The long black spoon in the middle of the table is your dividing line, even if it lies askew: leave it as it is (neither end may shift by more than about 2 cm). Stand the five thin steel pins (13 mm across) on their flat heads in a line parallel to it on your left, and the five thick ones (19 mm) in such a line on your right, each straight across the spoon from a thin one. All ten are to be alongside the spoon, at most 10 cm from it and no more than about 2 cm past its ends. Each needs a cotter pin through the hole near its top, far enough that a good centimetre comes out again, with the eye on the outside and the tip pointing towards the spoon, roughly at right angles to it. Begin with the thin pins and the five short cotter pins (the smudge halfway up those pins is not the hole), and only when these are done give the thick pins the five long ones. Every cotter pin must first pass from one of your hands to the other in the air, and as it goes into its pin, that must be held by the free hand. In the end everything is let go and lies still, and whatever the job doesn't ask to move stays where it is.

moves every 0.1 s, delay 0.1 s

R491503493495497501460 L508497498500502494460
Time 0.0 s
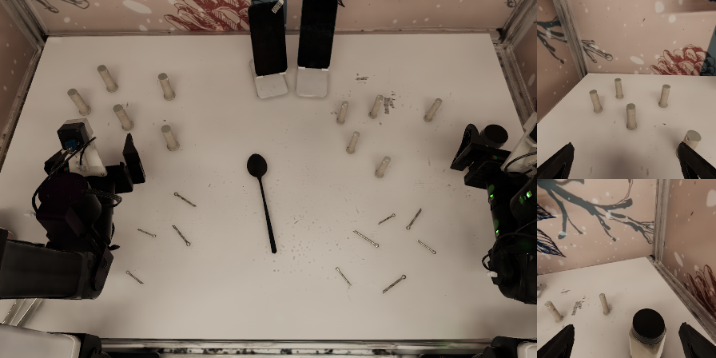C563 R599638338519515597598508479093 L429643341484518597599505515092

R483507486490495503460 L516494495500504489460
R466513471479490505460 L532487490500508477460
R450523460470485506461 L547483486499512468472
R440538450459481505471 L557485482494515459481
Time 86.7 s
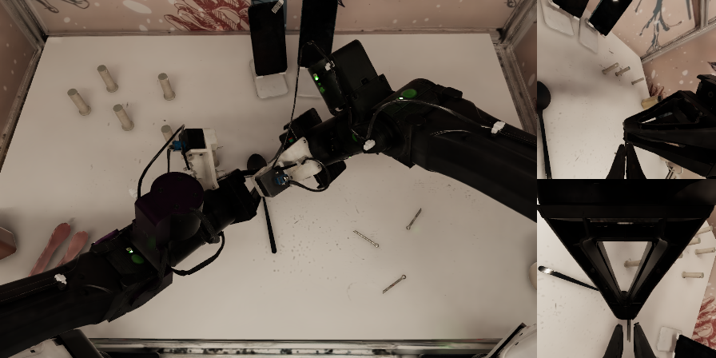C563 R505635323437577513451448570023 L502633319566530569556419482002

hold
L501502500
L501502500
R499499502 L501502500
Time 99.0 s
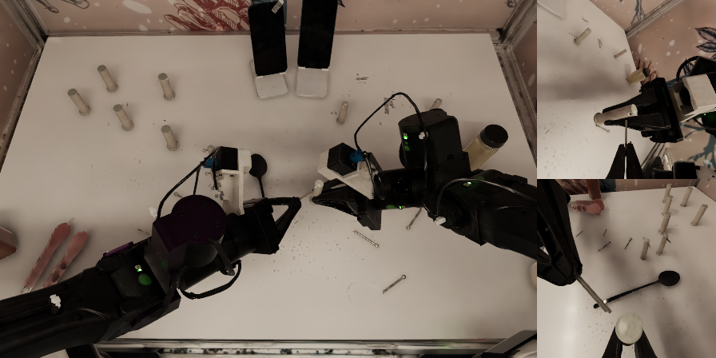C563 R521643312416551516518500598013 L513631304577531555552419472002

L503496504
L503497504
L503498503
L502498503
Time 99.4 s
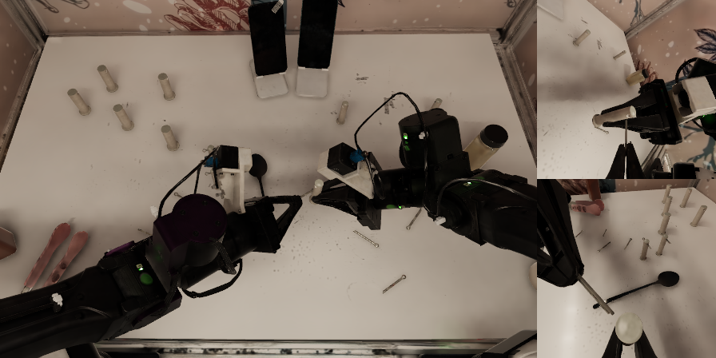C563 R521643312415551516518500598013 L514630305577531556552419472002

L502498503
L503498504
L502498503
L501498502
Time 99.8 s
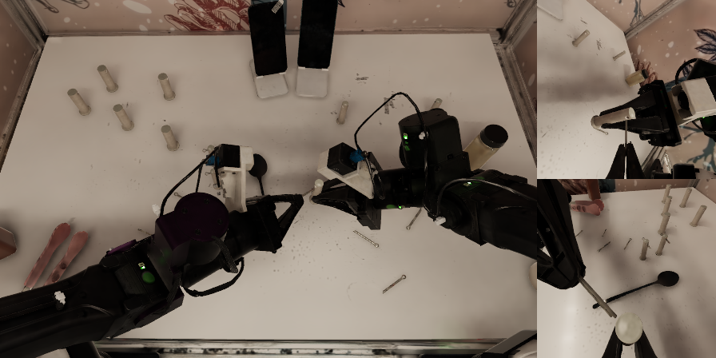C563 R521643312416551516518500598013 L514630305577531556552419472002

L500498502
L500498502
L500498502
hold
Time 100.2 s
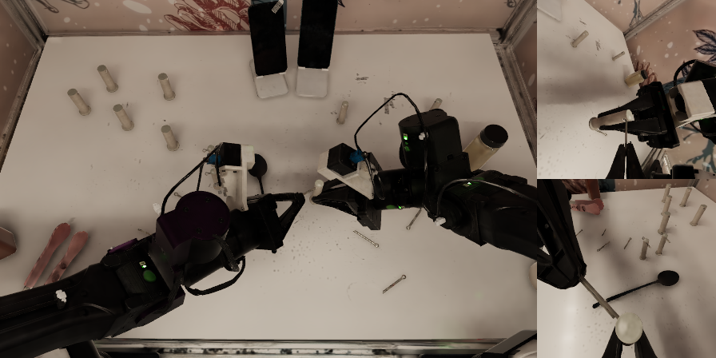C563 R521643312416551516518499598013 L515629306577530556552419472002

L501499501
L501499501
L502499502
L502500503
L502500502
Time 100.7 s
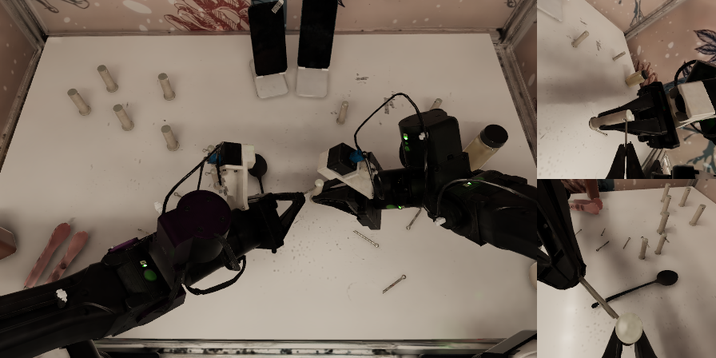C563 R521643313416552517519499598013 L515629306577531556552419472002

L502499501
R499499498 L502498500
R499499498 L502498500
R499499498 L502498500
R499499498 L502498500
R499499498 L501498500
R499499498 L501498500
R499499497 L501498500
R499498498 L501498500
R499498498 L501498500
R499499498
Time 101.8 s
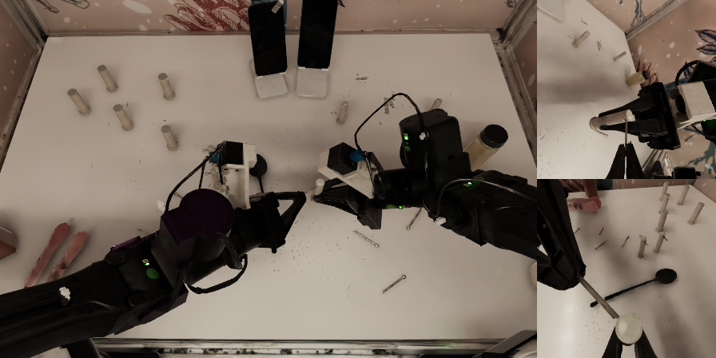C563 R521643313416551517519499598013 L515630306577531556553419473002

hold
hold
hold
L500501500503499496499
L500503500505499493499
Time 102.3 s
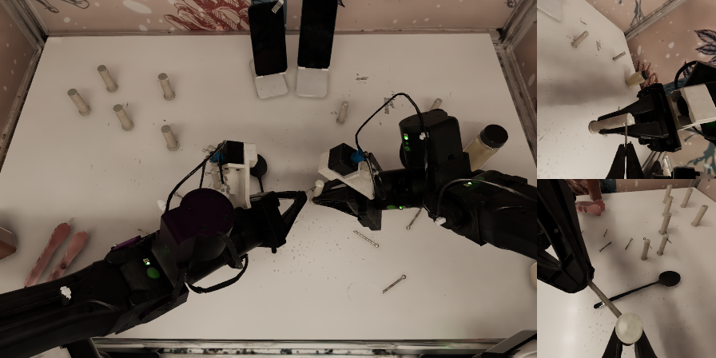C563 R521643312415551515518500598013 L515630306577531556552419472002

L500504500508499490499
L500504501509499488499
L500503501510499487499
R499498500 L500502501511499487499
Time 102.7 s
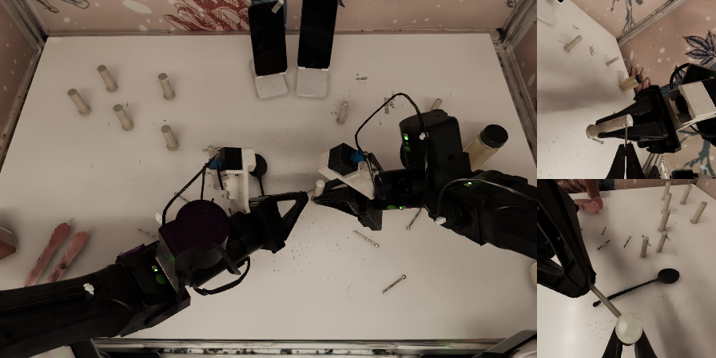C563 R522644313416552516519500598013 L516631307579520558545417467002

R498497499 L501500501510499487499
R497496499 L501499501509499489499
R498496499 L501498502507499492499
R499497502 L500498502505499494499
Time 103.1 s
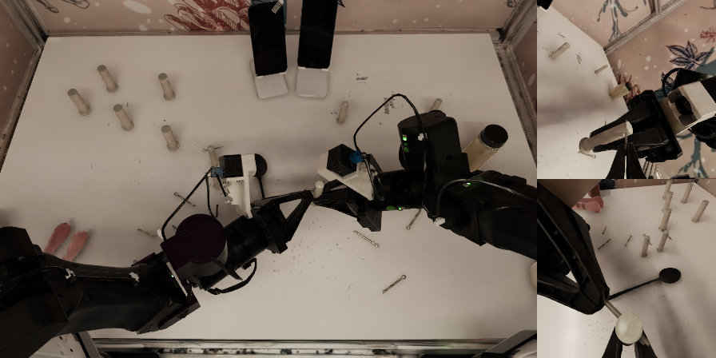C563 R521644312416552515518501598013 L518632308581506559535415460002

R501498504 L500499502504499497499
R502499504 L502499503502499499499
R502499504 L503500504
R502499504 L503500504
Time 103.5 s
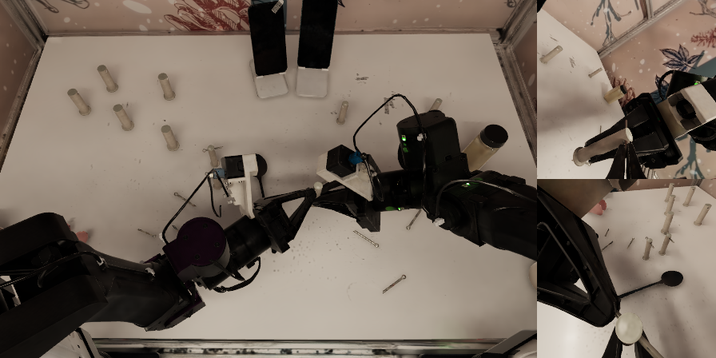C563 R520643312415551515517501599013 L519632309581500559531415458002

R502501503 L502501503
R502501502 L500502502
R502501501 L500502501
R502501501 L500502501
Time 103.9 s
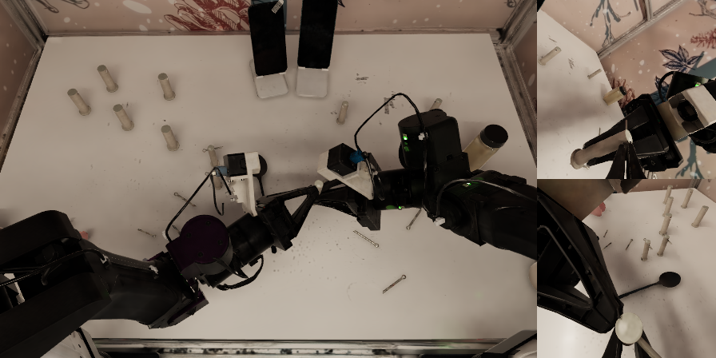C563 R521643312415551515518500598013 L520632310581500559531415458002

R501501501 L499502501
L499502501
L499502501
L499502501
L499502500
hold
L500501500500499500524
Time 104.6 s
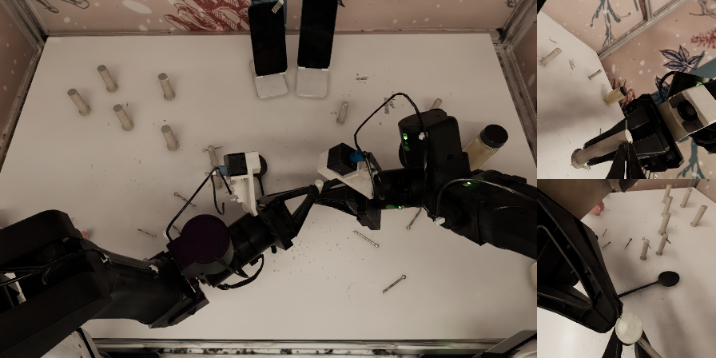C563 R521643312415551516518500598013 L520632310580500560532415457002

L500501500500499500524
L500501500500500500517
R499498500 L500505498
R499497500 L500506498
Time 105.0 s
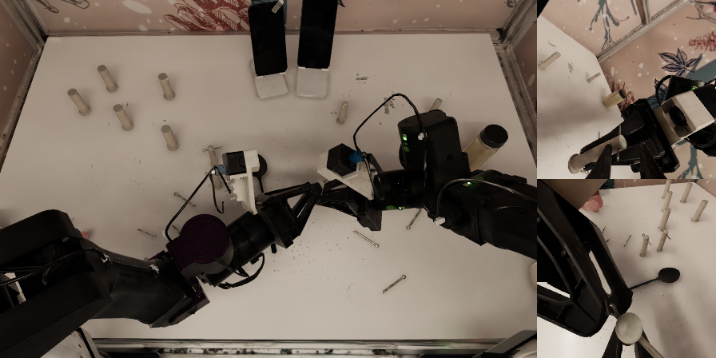C563 R521644312416553516519501598013 L520630311580498561531415457024

R499497500 L500506498
R499497500 L500504498
R499497500 L500504498
R499497500 L497504496
R499497500 L494504495
R499498500 L484504490
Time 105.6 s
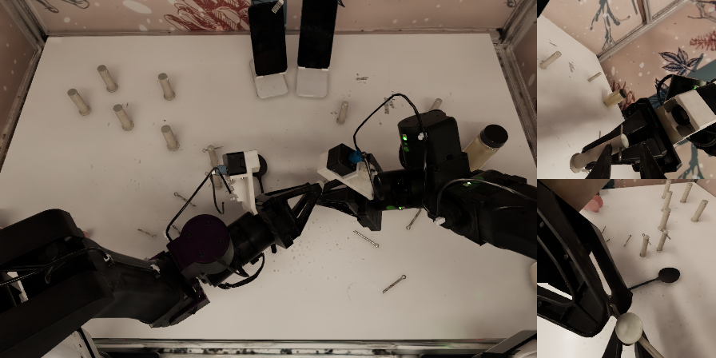C563 R521644312416553516519501598013 L520631310580499561532415457024

R499498500 L476500485499499501500
R496499500500500502490 L458493497498493502500
R493501500498501503490 L445485513497487503500
R486505501496503504490 L431489530493480507500
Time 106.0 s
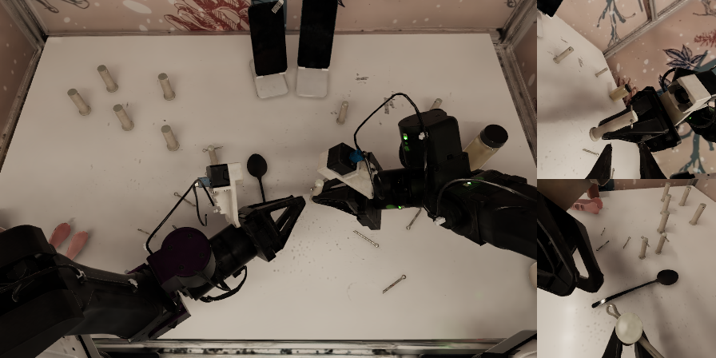C563 R521643313416551517519499598013 L512632307578502562535415459024

R480510500494505504490 L423500537488476511500
R471518501492508503490 L420514537482475514500
R467524505491512502490 L421524535478474515500
R462526510493517501490 L430525531477477513500
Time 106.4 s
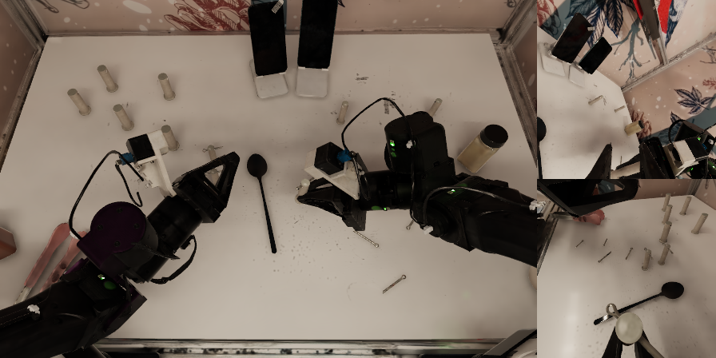C563 R514643312413547516520502598013 L486622320557505582547416473024

R461525515496520500490 L439520527478480509500
R460523518498523500490 L455516518482486506500
R460521521499525500490 L467512511486490504500
R460517525500526502490 L484508503491495502500
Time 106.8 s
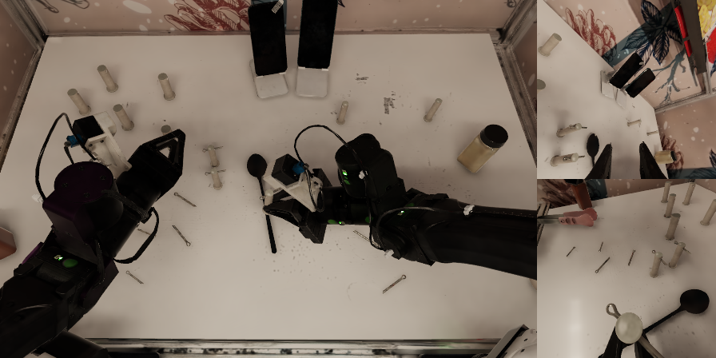C563 R500652311416549523530507595013 L467626330535524590558418499024

R459512528502526504490 L492503500494498500500
R464511528502526504490 L497499499
R468512526502525503490 L498495500
R475514523503522501490 L498492501
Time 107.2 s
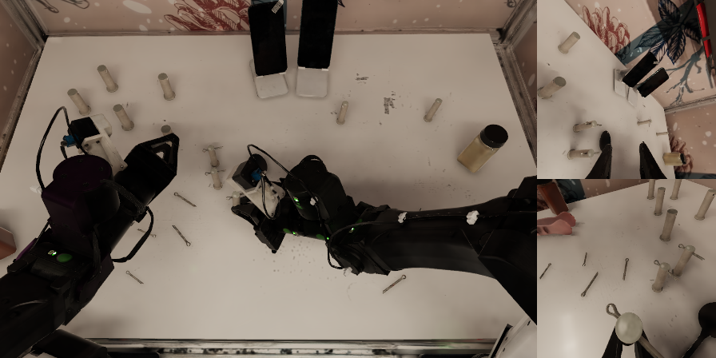C563 R486657314421549536545507589013 L464629330533531589560420506024

R480517520503520499490 L498491501
R489520518503516497490 L498492501
R494522515503513496490 L498495500
R499521513503511496490
